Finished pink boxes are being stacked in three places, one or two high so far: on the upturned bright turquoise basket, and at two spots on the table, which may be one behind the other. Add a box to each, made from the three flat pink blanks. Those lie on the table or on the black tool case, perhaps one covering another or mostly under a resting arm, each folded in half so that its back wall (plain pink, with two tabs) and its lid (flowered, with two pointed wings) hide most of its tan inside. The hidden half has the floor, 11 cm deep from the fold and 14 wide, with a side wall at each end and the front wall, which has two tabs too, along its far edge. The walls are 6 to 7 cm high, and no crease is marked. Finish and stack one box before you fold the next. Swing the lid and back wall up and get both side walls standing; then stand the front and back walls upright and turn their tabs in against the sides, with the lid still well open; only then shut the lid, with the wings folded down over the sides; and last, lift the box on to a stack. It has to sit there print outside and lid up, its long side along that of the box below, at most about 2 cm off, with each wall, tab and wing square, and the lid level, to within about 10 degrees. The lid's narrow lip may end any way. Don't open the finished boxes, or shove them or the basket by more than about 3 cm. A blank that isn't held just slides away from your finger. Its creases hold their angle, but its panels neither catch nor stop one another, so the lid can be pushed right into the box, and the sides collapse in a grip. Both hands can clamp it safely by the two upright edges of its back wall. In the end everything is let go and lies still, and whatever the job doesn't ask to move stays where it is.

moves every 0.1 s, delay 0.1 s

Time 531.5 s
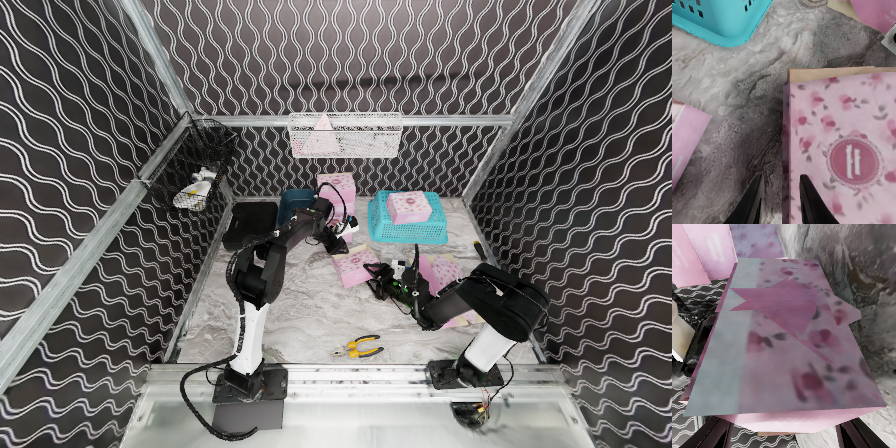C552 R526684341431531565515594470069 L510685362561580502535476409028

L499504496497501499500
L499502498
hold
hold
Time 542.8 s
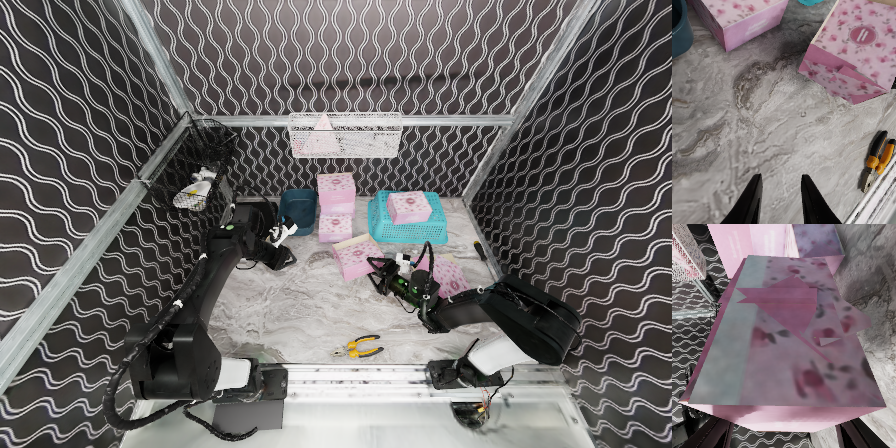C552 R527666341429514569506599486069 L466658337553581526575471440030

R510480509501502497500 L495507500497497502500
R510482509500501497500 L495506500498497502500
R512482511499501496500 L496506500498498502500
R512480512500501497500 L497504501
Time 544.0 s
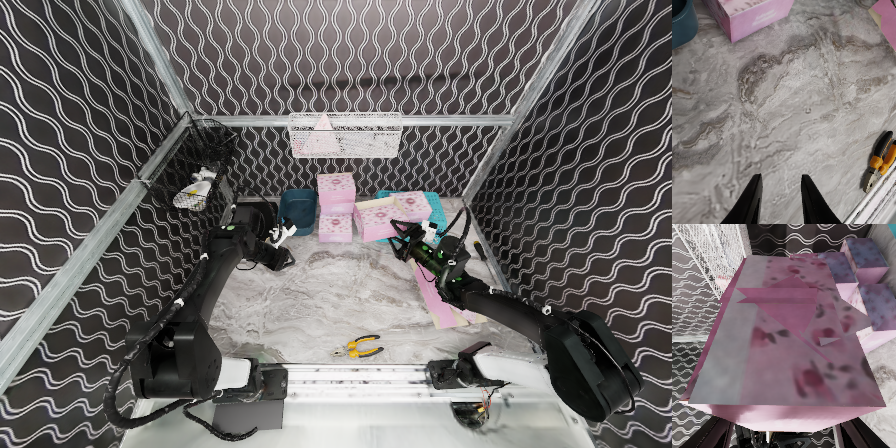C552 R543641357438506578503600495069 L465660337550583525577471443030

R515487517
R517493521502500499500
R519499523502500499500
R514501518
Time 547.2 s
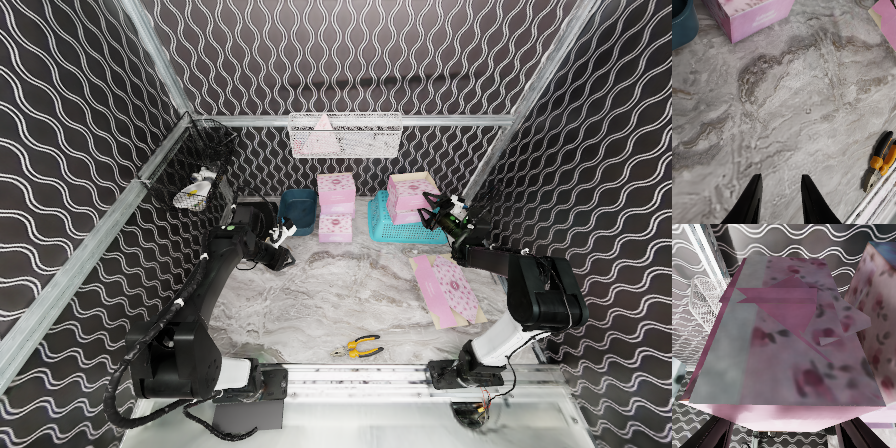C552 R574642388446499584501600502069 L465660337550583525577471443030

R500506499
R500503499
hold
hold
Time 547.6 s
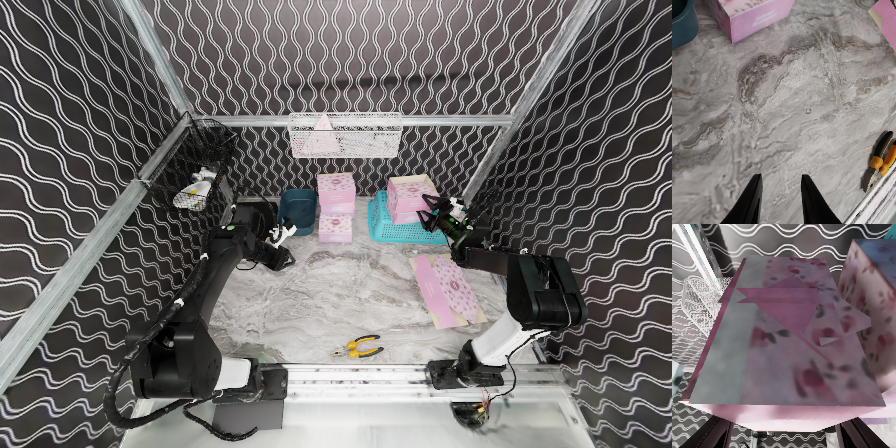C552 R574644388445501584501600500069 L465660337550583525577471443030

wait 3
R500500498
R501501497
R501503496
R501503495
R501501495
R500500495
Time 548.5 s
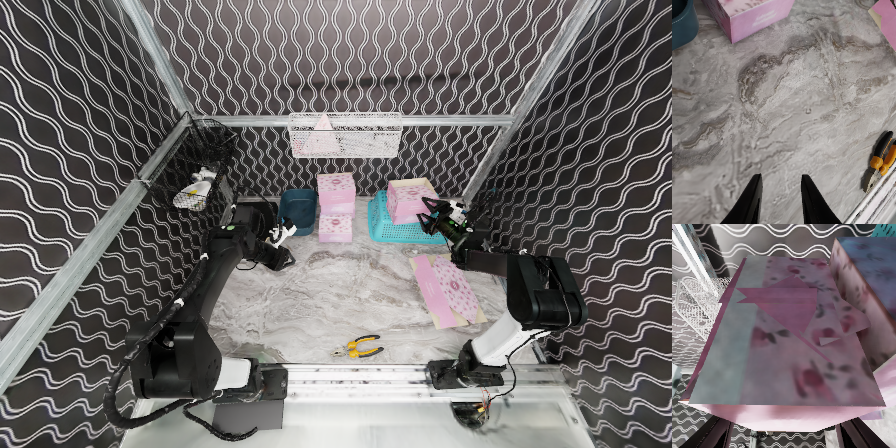C552 R574647387446502584501600498069 L465660337550583525577471443030

R500499495
R501501494
R501501493
R501501493
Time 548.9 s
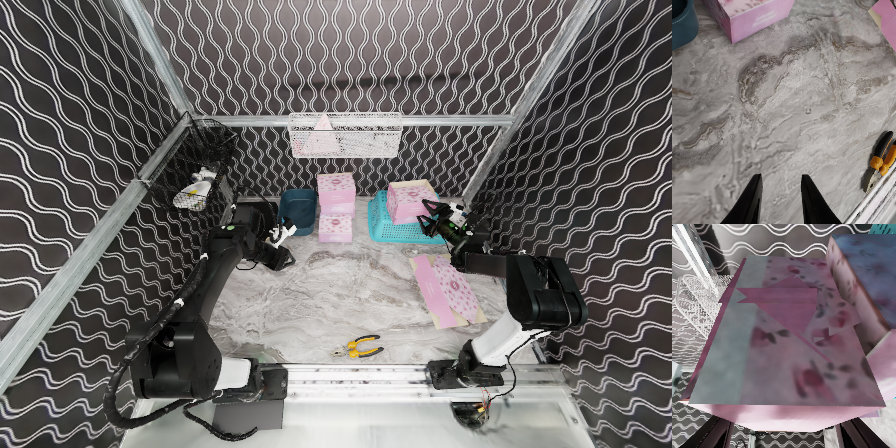C552 R574648385446501584501600499069 L465660337550583525577471443030

R501501493
R501501493
R501500492
R501499492
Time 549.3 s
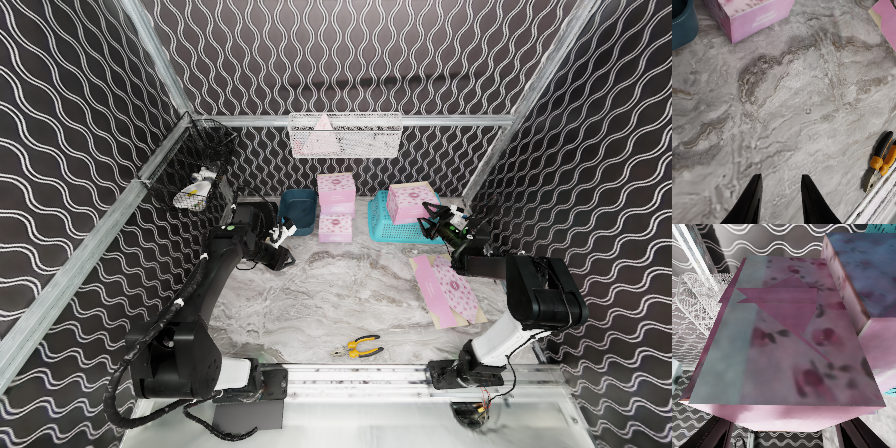C552 R575649383446500584501600500069 L465660337550583525577471443030

R500497494
R500496496
R500496497
R500496497
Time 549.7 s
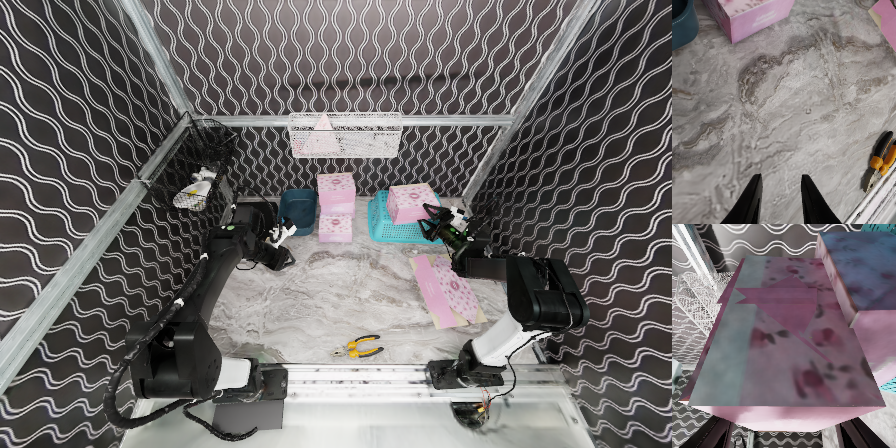C552 R575650382446501584501600500069 L465660337550583525577471443030

R500495497
R500496498
R500496499
R500497500
hold
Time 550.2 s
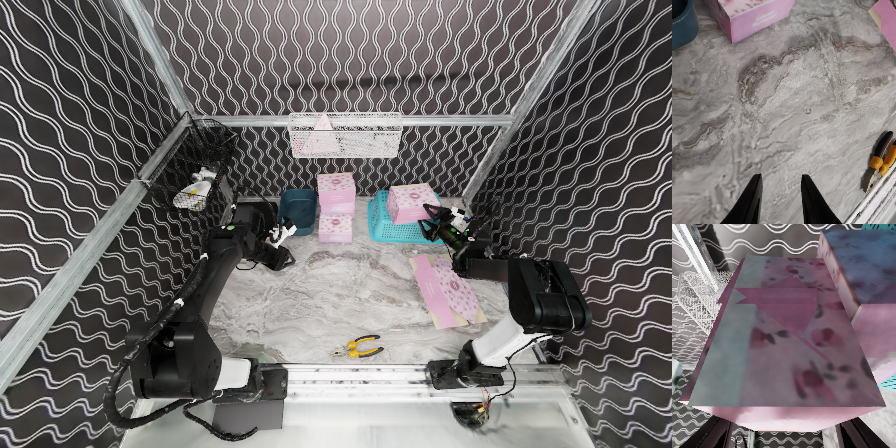C552 R575649381445501584501600499069 L465660337550583525577471443030

R500498500
R500498500
R500498500
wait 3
R500497501
R500495501
R500493501
R500491501
R500490503
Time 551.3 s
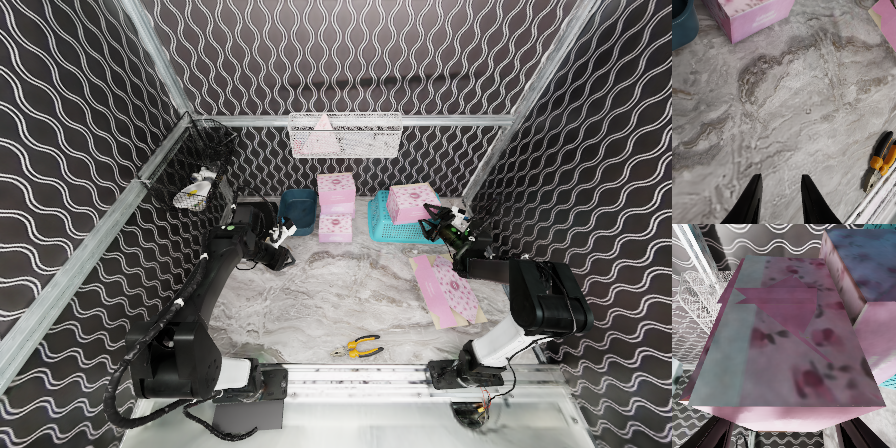C552 R575648381445501584501600499069 L465660337550583525577471443030

R501490506
R503490510
R504490513
R503492511
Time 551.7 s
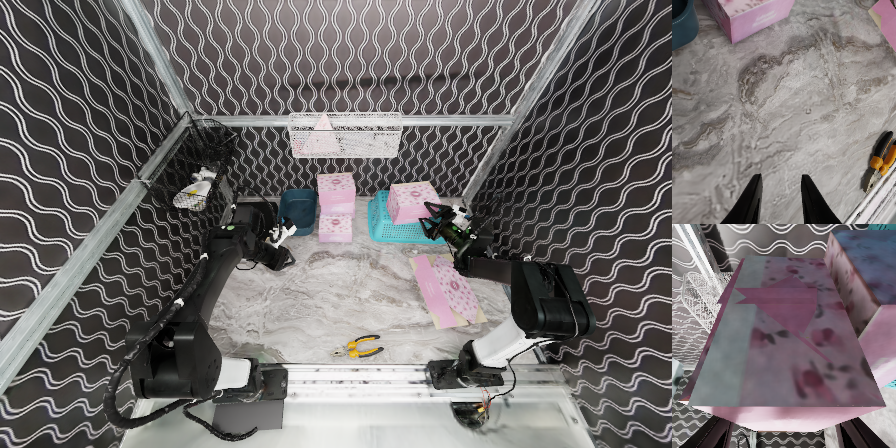C552 R575646382446501584501600499069 L465660337550583525577471443030

R502497511
R502502511
R502503511
R502506512
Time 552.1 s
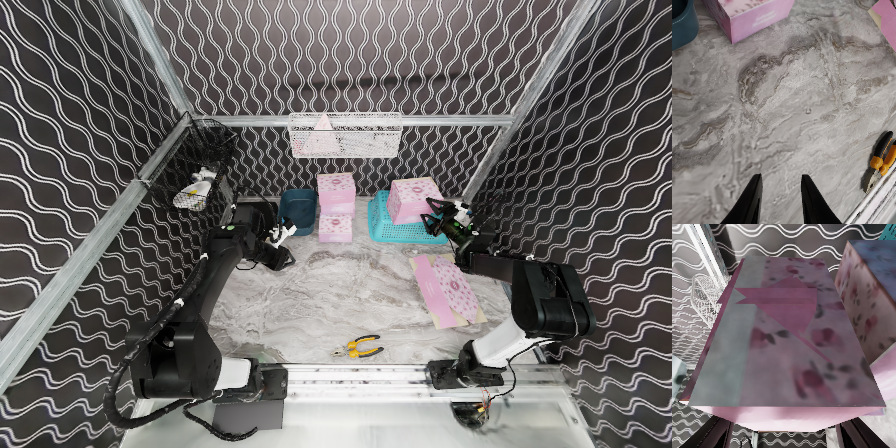C552 R576643384446499584501600501069 L465660337550583525577471443030

R501508512
R500509511
R500508510
R500506508
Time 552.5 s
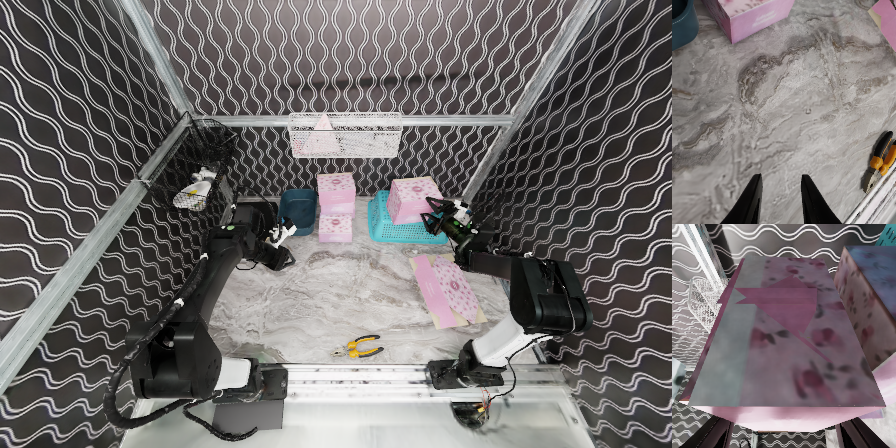C552 R577645385446500584501600500069 L465660337550583525577471443030

R500504508
R500503507
R500503507
R500503507
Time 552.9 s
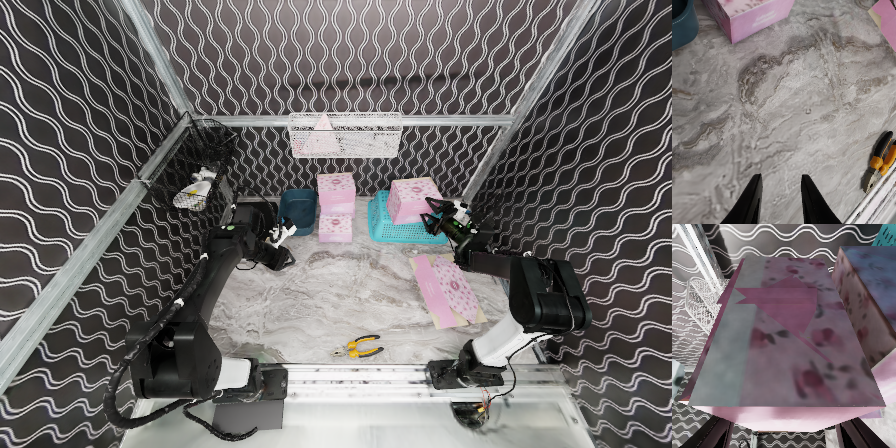C552 R577645385446500584501600500069 L465660337550583525577471443030

R500503506
R500501503
hold
R500498500
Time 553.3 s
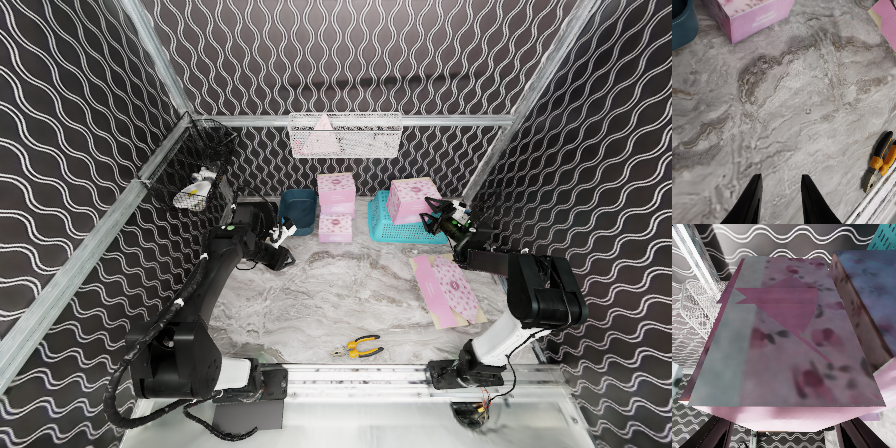C552 R577646387446501584501600499069 L465660337550583525577471443030

hold
hold
hold
hold
hold
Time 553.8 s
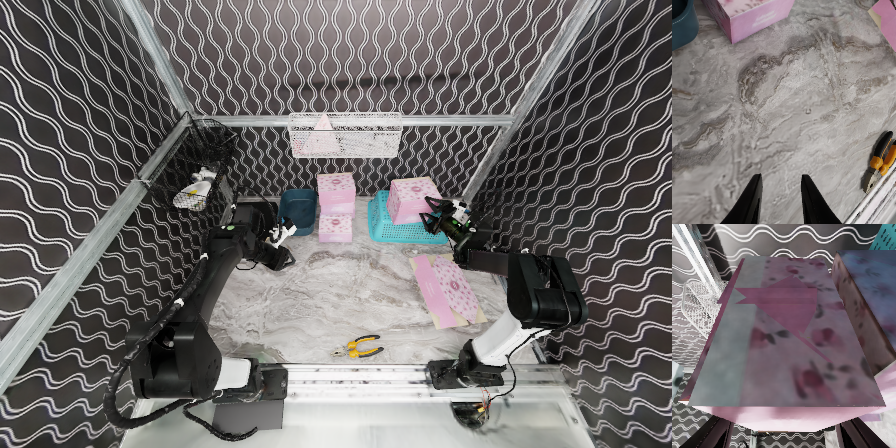C552 R577646387445501584501600500069 L465660337550583525577471443030

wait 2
R500502501
R500503502
R500504502
R501505501
R500505501
R500505501
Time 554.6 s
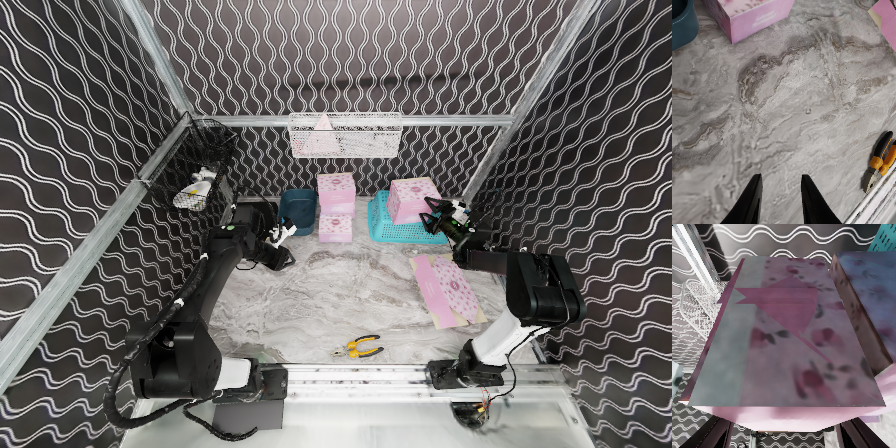C552 R577647387445500584501600500069 L465660337550583525577471443030

R500506500
R500506500
R500504500
R500504499
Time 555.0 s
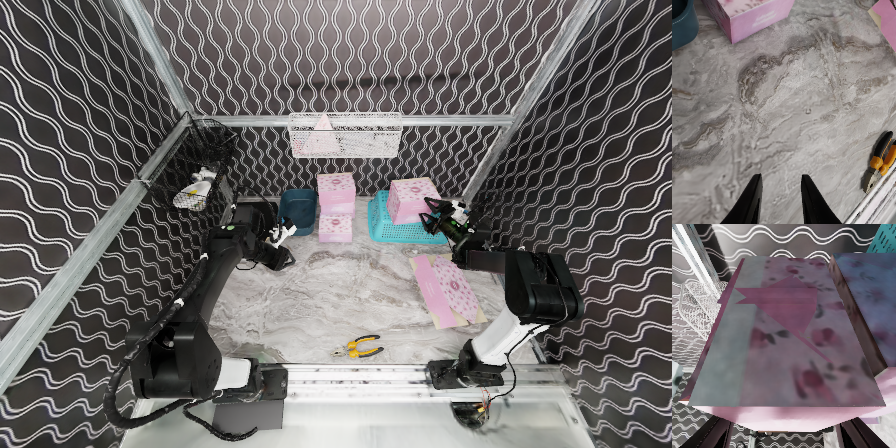C552 R577648388445500584501600501069 L465660337550583525577471443030

R500504499
R500504499
R500504499
R500504499
R500504499
R500504499
R500504499
R500504499
R500503499
R500503499
R500502499
R500502499
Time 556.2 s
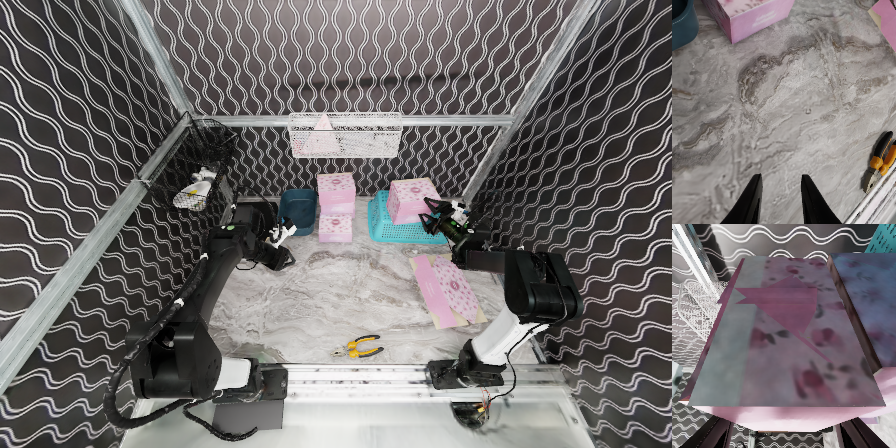C552 R577648388445500584501600500069 L465660337550583525577471443030

hold
hold
hold
hold
R500499500500500500514
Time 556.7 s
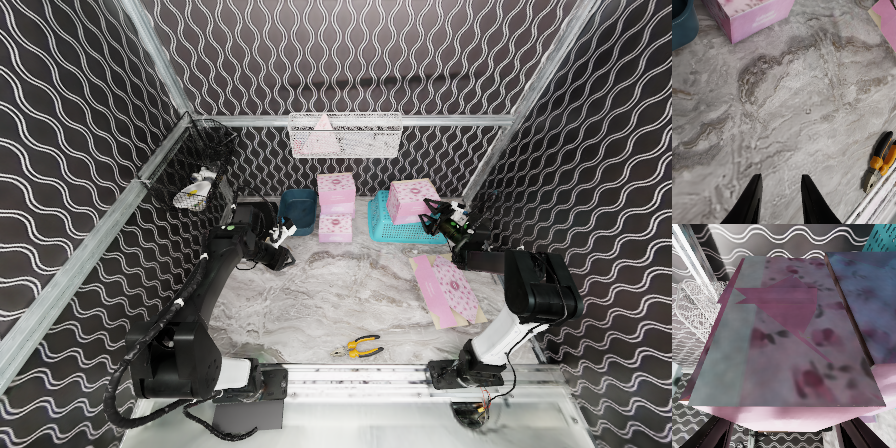C552 R577649388445501584501600500069 L465660337550583525577471443030

hold
R500500500500500500496
R500500500500500500490
R500500500500500500495
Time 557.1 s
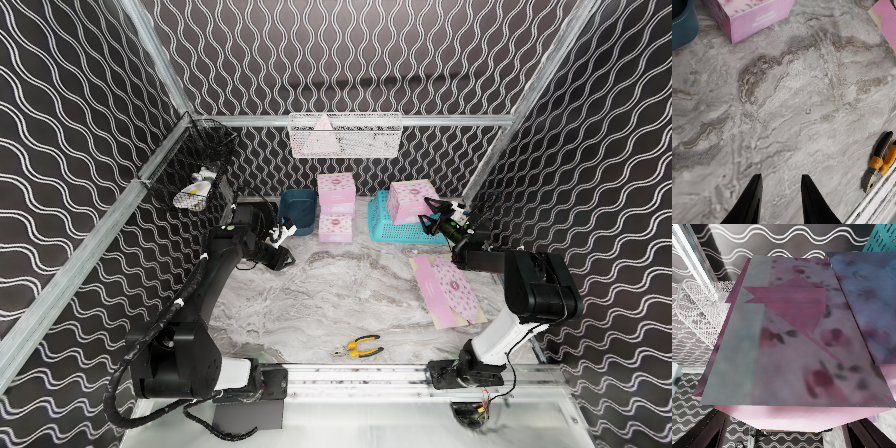C552 R577649388445501584501600500074 L465660337550583525577471443030

hold
hold
hold
R500500500500500500505
R500500500500500500506
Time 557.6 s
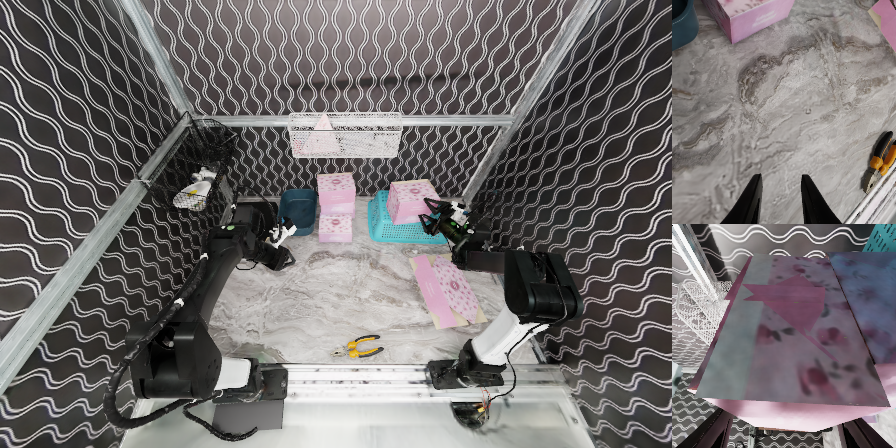C552 R577649388445501584501600500073 L465660337550583525577471443030

hold
hold
hold
hold
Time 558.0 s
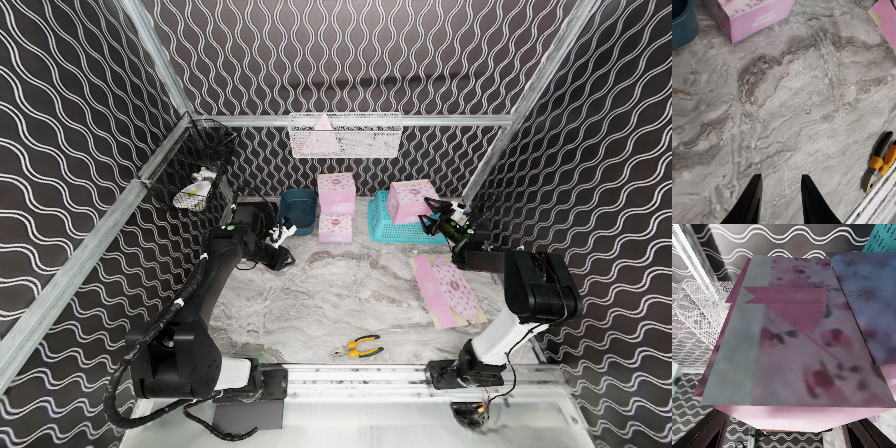C552 R577649388445501584501600500077 L465660337550583525577471443030

R500500500500500500507
R500500500500500500507
hold
hold
hold
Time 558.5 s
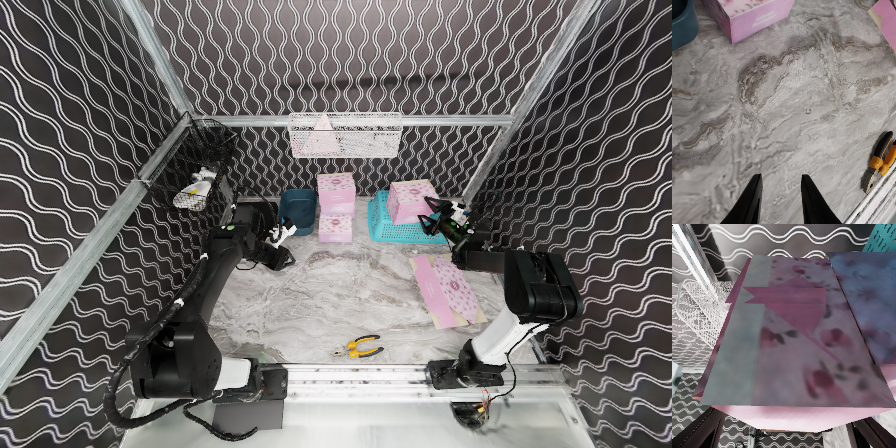C552 R577649388445501584501600500083 L465660337550583525577471443030

hold
R500500500500500500509
R500500500500500500509
R500500500500500500506
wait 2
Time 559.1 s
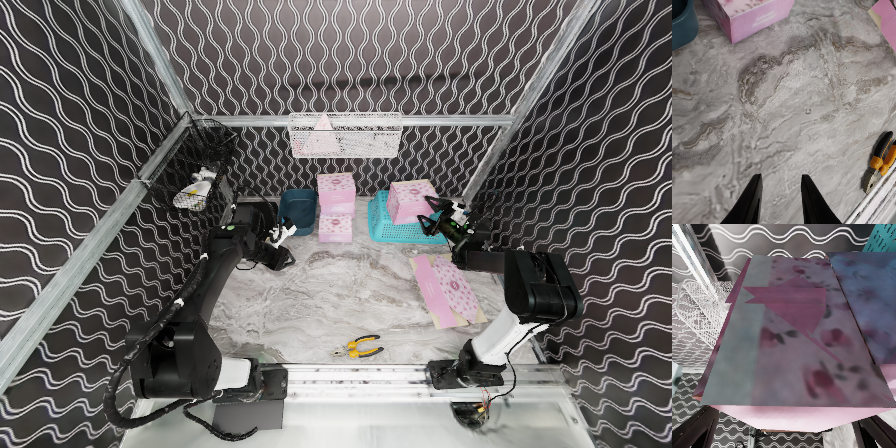C552 R577649388445500584501600500092 L465660337550583525577471443030

hold
R501501499
R501502497
R501503495
R501503493
R502500491
R502497489
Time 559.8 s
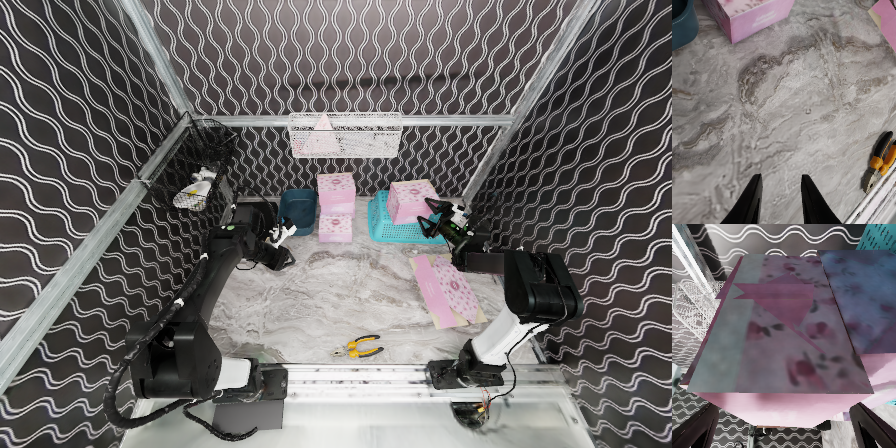C552 R577651386446501584501600499092 L465660337550583525577471443030

R502493488
R501489487503499500500
R501487488504499500500
R501488488503499500500
